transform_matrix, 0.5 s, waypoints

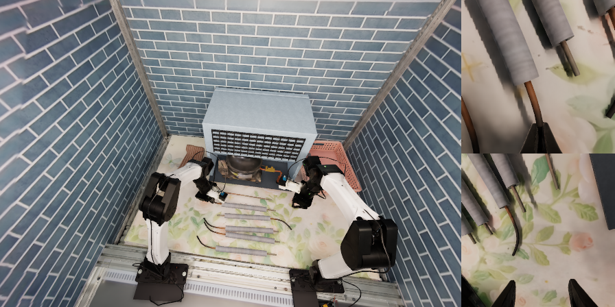R 282 -249 139, 2 19 -98, 89 -46 -7, 51. L 313 138 38, -20 -30 -93, -89 44 5, 5. Camera -92 29 906, 64 3 -77, 4 -100 0
right matrix: 0.465 0.885 0.023 0.282 0.868 -0.460 0.187 -0.249 0.177 -0.067 -0.982 0.139; gripper: 0.051
left matrix: -0.400 -0.894 -0.200 0.313 -0.845 0.444 -0.299 0.138 0.356 0.050 -0.933 0.038; gripper: 0.005

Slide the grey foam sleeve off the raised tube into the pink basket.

right matrix: 0.224 0.974 0.019 0.279 0.957 -0.223 0.186 -0.185 0.186 -0.024 -0.982 0.123; gripper: 0.052
left matrix: -0.413 -0.894 -0.172 0.308 -0.835 0.448 -0.320 0.100 0.363 0.011 -0.932 0.071; gripper: 0.000
